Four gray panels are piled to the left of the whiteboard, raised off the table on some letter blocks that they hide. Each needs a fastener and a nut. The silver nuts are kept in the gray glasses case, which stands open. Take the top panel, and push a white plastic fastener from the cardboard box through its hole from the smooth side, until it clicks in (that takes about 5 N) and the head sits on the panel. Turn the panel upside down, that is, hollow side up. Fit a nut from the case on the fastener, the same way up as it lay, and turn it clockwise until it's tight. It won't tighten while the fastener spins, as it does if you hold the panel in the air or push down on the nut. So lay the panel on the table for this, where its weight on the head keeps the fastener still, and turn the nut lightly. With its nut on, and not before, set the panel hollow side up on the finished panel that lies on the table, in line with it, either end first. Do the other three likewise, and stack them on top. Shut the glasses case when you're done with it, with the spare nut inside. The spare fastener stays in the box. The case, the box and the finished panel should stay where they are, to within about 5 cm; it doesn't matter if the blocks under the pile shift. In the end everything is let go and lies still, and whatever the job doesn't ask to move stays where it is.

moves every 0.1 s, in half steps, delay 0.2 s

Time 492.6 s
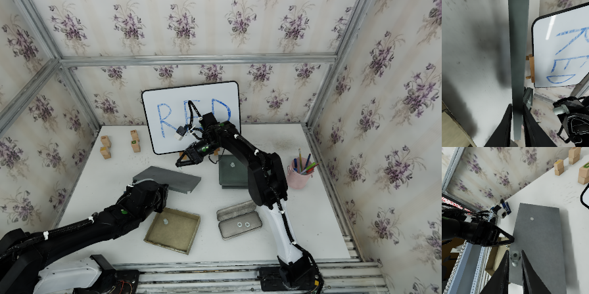C549 R456674373415542469499558581015 L446692359521556580514417554013

R494480516512492519490 L495492504
R493480509509492516490 L494498501
R492480508508494514490 L496504495
R493482509506494513490 L496506495
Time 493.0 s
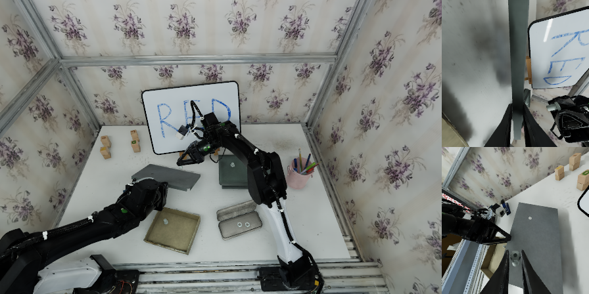C549 R456675375414539469495555583015 L446690360519554582513416553013

R493486509506496513490 L498502496
R495488509505496511490
R498492505503498507490
R498496505 L503496501
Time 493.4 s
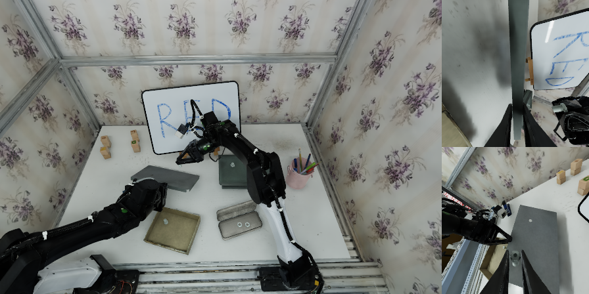C549 R456673375413537468491553584015 L445691360518556581514417554013

R497498503 L503496501
R497498503 L503496501
L501496502
L501496502
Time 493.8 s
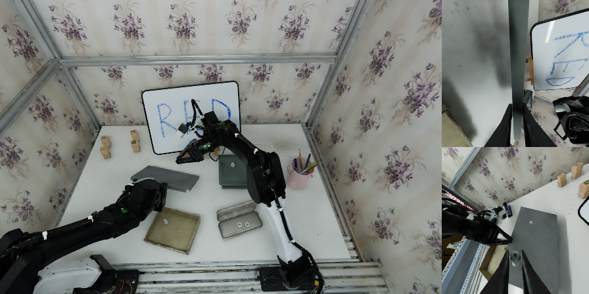C549 R456673375412535467489553584015 L445691360518556581514417555013

L503496501
L503496501
L503496501
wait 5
L503502501504500498490
L504504505505500496490
L502510504
L498522501
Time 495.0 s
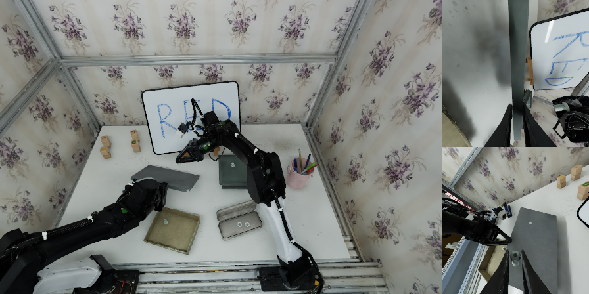C549 R455672376412535467489552585015 L445690360519555581513417554013

R480518513506504498490 L497534497
R457534527510508498490 L495544493
R449544537514510496490 L494550492493500505490
R436556534511510495490 L494548492493500505490
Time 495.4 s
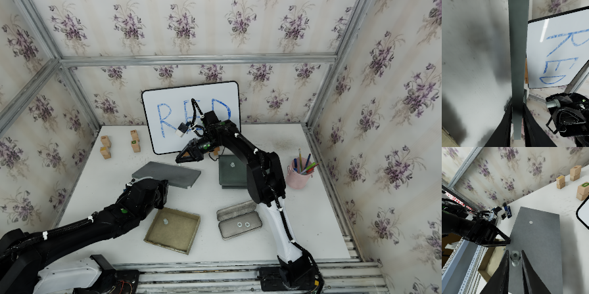C549 R455673377412535469490551585015 L446688361520551584510414550013

R430558530509512496490 L494546492495500504490
R436548529507512497490 L492544492495500504490
R443542520504512498490 L492544491495500504490
R451536512499510498490 L492544491495500504490
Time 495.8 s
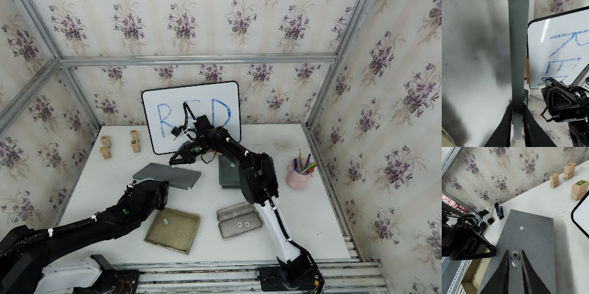C549 R446682380412538473494549587015 L446690361520551584510414550013

R457530507498508496490 L492544492495500504490
R467526503498506496490 L492542492493498505490
R472524501498504496490 L492542491493500505490
R478518501 L491540489493500505490
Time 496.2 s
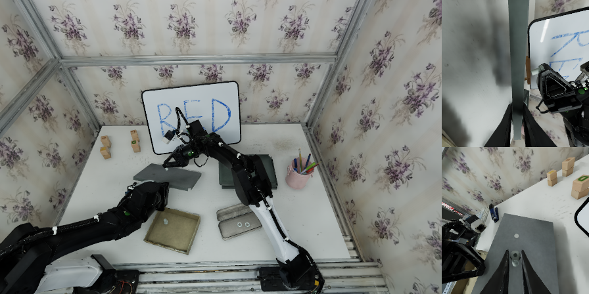C549 R439688381411539475497551586015 L446692362521550584510414549013

R478514501500504500490 L491542489492498506490
R478512501 L490544487492500506490
R480514498500502500490 L490544487492498506490
R481520497 L490542487492498506490
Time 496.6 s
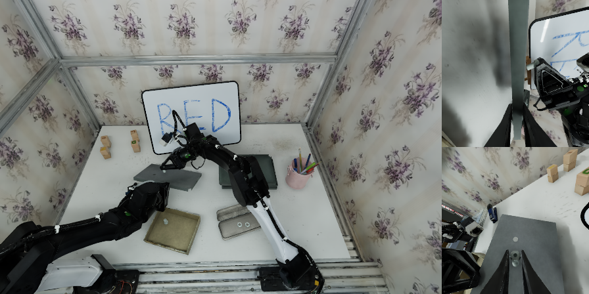C549 R436691381411539475499553585015 L446693362521550584510414549013

R481522497498502496490 L490542487492500506490
R484516498 L488542488492498506490
R487506501 L488540488492498506490
R492502501 L488540488492500506490
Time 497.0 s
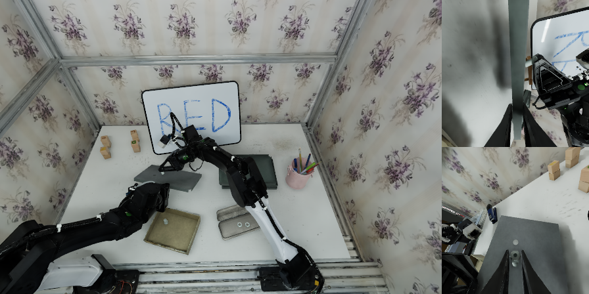C549 R434693380412539474499555584015 L446694361521551584510414550013

R493500503 L488538488492498506490
R493500503 L488538488492500506490
R493500503 L490538487492500506490
R494500502 L491534489493500505490
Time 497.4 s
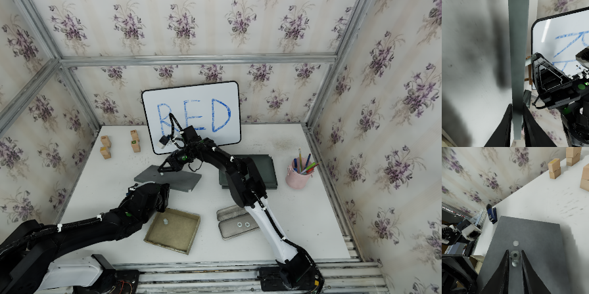C549 R434694380412539474500555584015 L446695361520551583510414550013

R496500502 L495520493
L499508498
L498506496
L498506496
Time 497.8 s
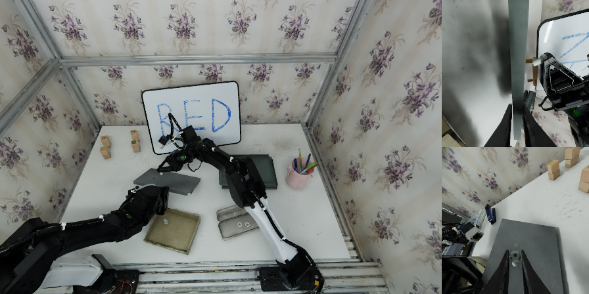C549 R433694380412540475500554584015 L445698360520553582512415552013

L498506496
L498506496
L500506496
L498506496
L498506496
L498506496
L500506496
L500506496
L499506498
L499506498
L498506496
L500506496
L499506498
L499504498
L499504498
R483502496503500501490 L499504498
R472504495 L499504498
R465504493505500502490 L499504498
R464504492 L499504498
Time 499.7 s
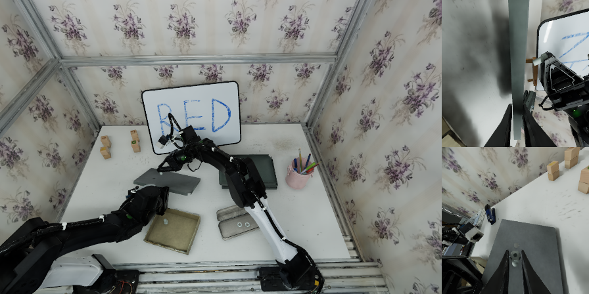C549 R432694380412540475500553585015 L445698360520553583512415552013

R470502496 L499504498
R474498500 L499504498
R477498503502502504490 L499504498
R485498504 L499504498
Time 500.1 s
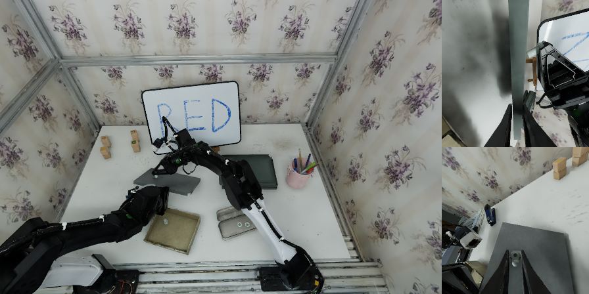C549 R427695377412540474499553585015 L445698360520553582512415552013

R488502503 L499504498
R492502501 L499504498
R494504501
R496508500
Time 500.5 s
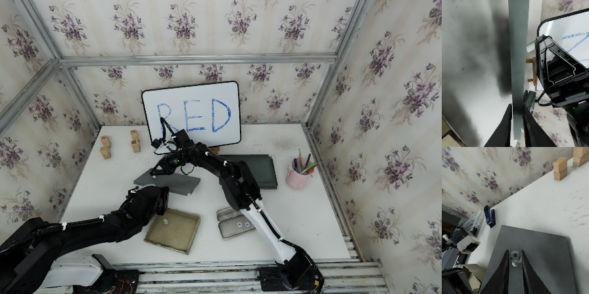C549 R425696377411539475499553585015 L445698360520553582512415552013

R497510499 L499504498
R499512498
R499512498
R499512498
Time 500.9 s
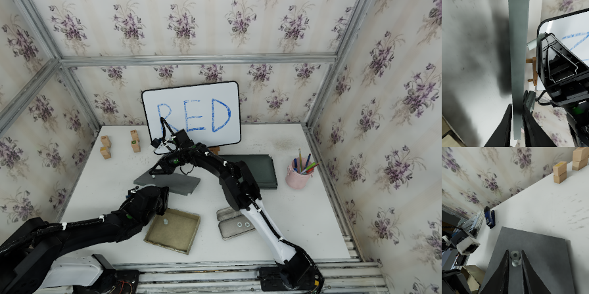C549 R425695378411538475498552585015 L445698360520553582512415552013

R499512498
R499512498
R499510498
R499508498
R499506498
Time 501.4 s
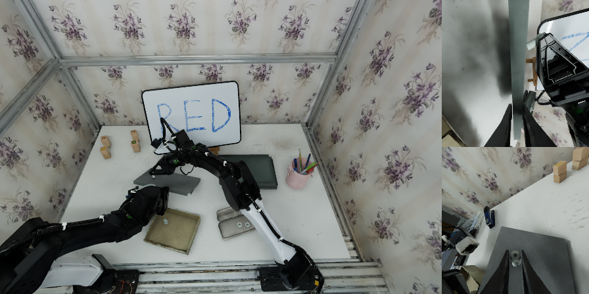C549 R425696378411538475499552585015 L445698360520553582512415552013

R500506500
hold
hold
hold
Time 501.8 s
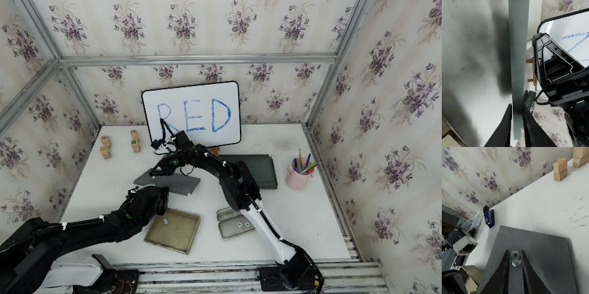C549 R425697377411539475499552585015 L445698360520553582513415552013

hold
R501500502
R503502503
R503506503
R503508501
R503512501
R503516501
R503514501
R502512499
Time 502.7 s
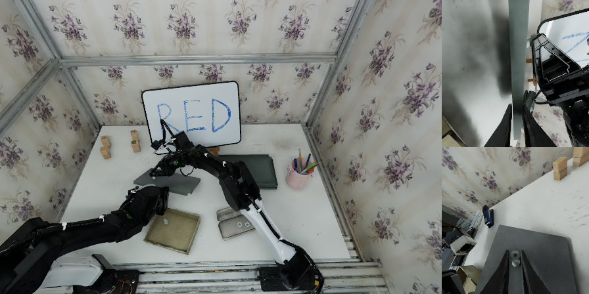C549 R425698377411539475499552585015 L445698360520553582513415552013

R501510497
R500512496
R499512494
R499512494
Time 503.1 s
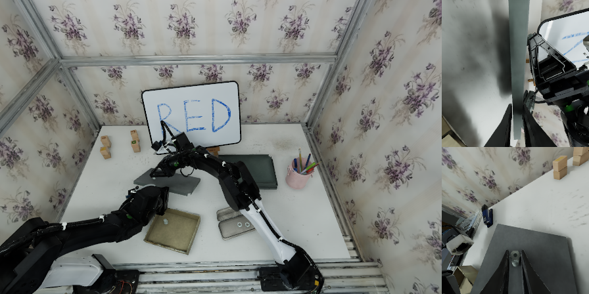C549 R425699377411538476499552586015 L445698360520553582513415552013

R500510496498506505490
R502510495497510514490
R502508495497516519490
R501508497496518521490
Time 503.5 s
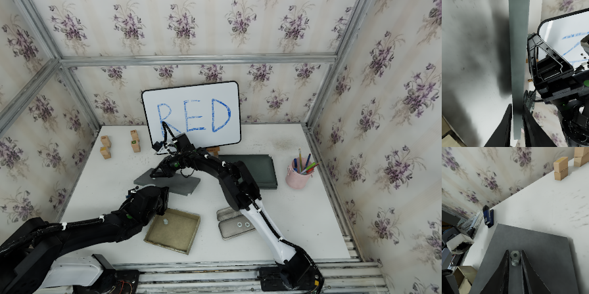C549 R425700377410536475497552585015 L445698360520553582513415552013

R501508497493518520490
R501508497493518518490
R500508496493514509490
R499510494492510501490
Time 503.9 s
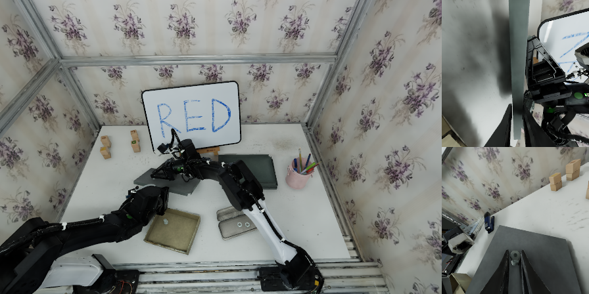C549 R425699377404522482496550586015 L445698360520553582513415552013

R499514494493506494490
R499516492494502492490
R499516492494502492490
R499514492493502490490
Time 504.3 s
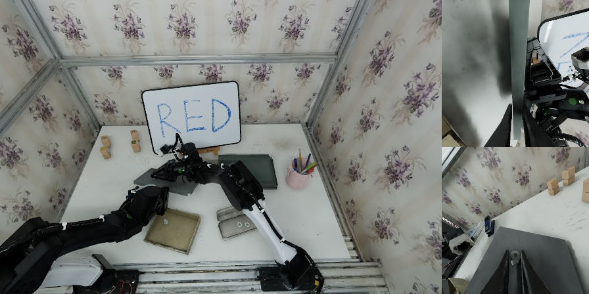C549 R426699377403517485496550586015 L445698360520553582513415552013

R499514492493502490490
R499514492494502492490
R499514492494502492490
R499514492494502492490
R499514492494502492490
R499514492494502492490
R499514492494502492514
R499514492494502492509
R499514492494502492506
R499500494
R500494496
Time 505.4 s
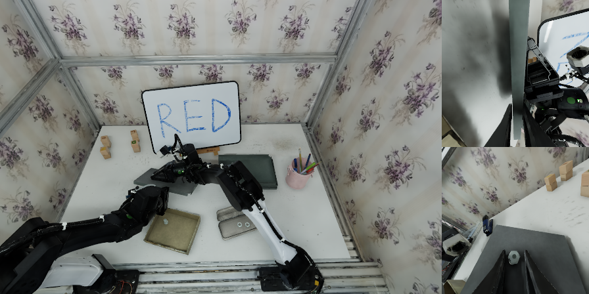C549 R425702377403520487500553585025 L445699360519553582512415552013

R502494495
R501494497
R506488499499496498500
R512482503500494496500
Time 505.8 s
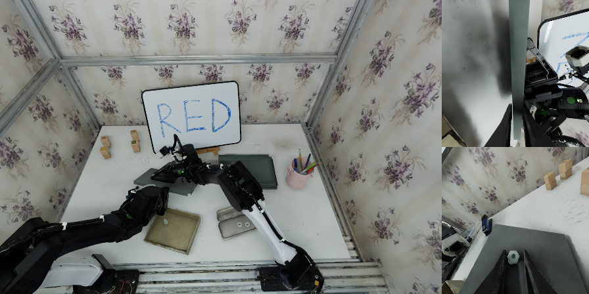C549 R425702377403521487500553585024 L445699360519553582512415552013

R518478506499492494500
R522472510499492494500
R524466516499490494500
R526462515500490496500
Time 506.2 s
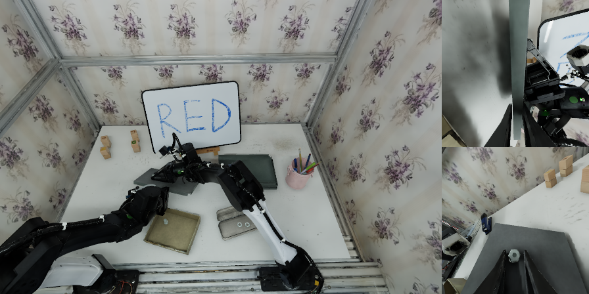C549 R426702377404524487502553585024 L445699360519553582512415552013

R522462515502492499500
R516462517506494504500
R512462517507496506500
R508460518508498508500
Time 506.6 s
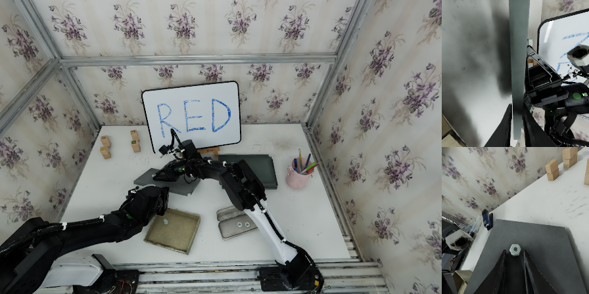C549 R428702376406530482502555583024 L445699360519553582512415552013

R508462518507498510500
R506460519507498510500
R505462517507500510500
R499462518508500509500
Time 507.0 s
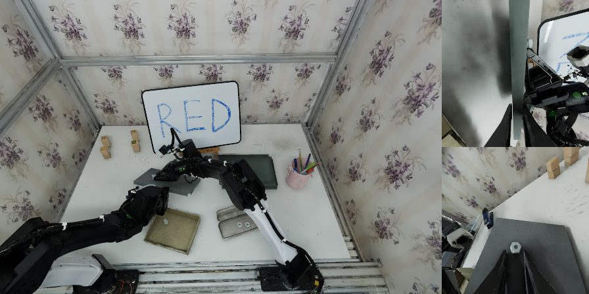C549 R429702376407531481501555583024 L445699360519553582512415552013

R495466513510500509500
R492468508510500509500
R495478504507500506500
R496490502
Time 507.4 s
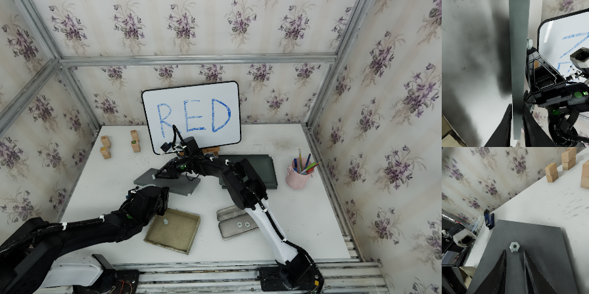C549 R430700378406529481500555583024 L445699360519553582512415552013

hold
hold
R500504500
R500506500
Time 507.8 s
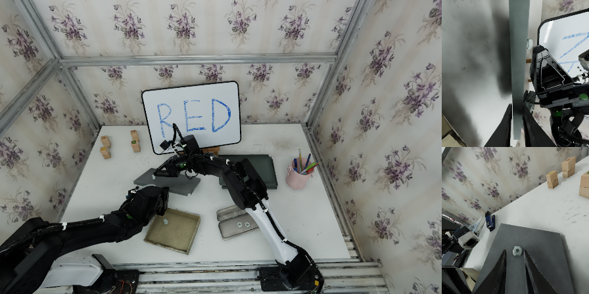C549 R429697378406528481499553585024 L445699360519553582512415552013

R499506498
R499506498
R500506500
R503506501
R502506499
R500506500
R500506500
R502504499
R502506499
R494506502500500500484 L500498500
R487506506500500500484
R483506505502502499493
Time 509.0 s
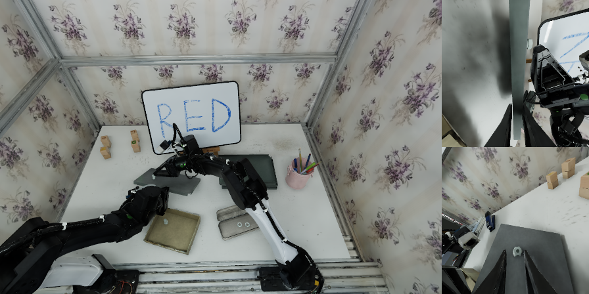C549 R429697378406527481499552585024 L445699360519553582512415552013

R478510505 L501496502
R482526499 L501496502
R485536491 L503496501
R489540489 L503496501
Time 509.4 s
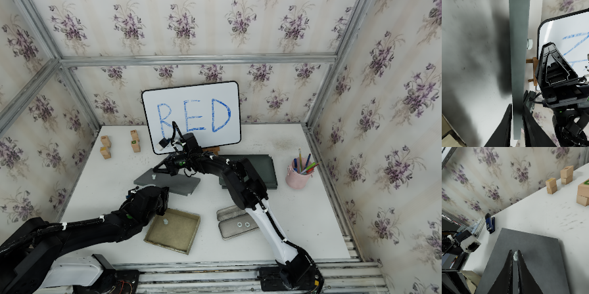C549 R428694379405526483498550586005 L445699360519553582512415552013

R492544492
R497562484490500491500
R502580473483498486500
R505594465480498483500
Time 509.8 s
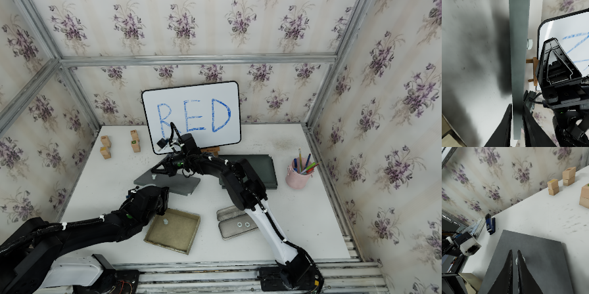C549 R426694378405526483498550587005 L445699360519554582512416552013

R506604458476496480500
R506592467479498481500
R507598466476498480500
R509610459473496477500
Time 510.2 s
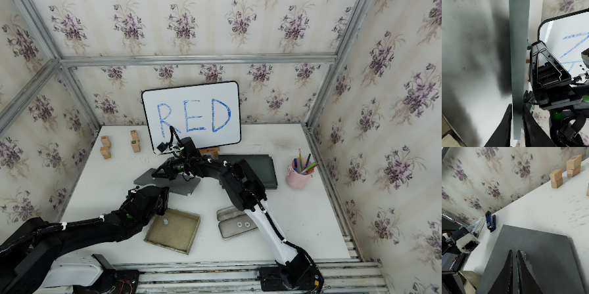C549 R427697376406527481498552585005 L445699360519554582512416552013

R511618454472496475500
R511618454471496473500
R512624451468496472500
R512630447466494471500
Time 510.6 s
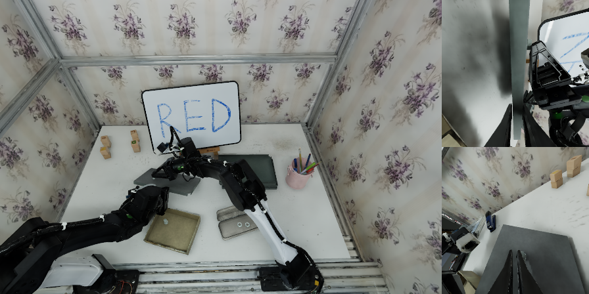C549 R427697376406527481498552585005 L445699360519554582512416552013

R513636444465494469500
R514634446465494469500
R514634446465494469500
R514634446465494469500
R514634446465494469500
R514634446465494469500
R514634446465494469500
R514634446465494469500
R514634446465494469500
R514634446465494469500
R514634446465496469500
R514634446465494469500
R514634446465494469500
R514634446465494469500
R500500500500500500500
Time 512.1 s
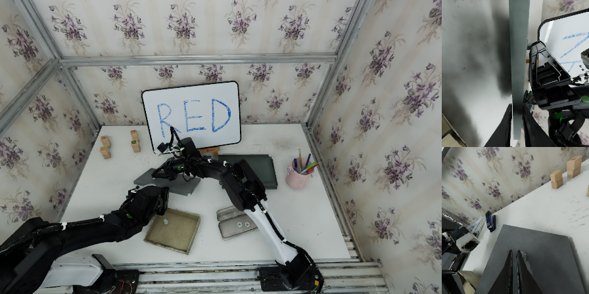C549 R427697376405527481497552586005 L445699360519554582512416552013

hold
R501506497
R500508496
R500508496
R503500501497502497500
R504494509497504497500
R507494512497504497500
R509498516
R510500518
R513500520
R510500518
R507502512
R502502506
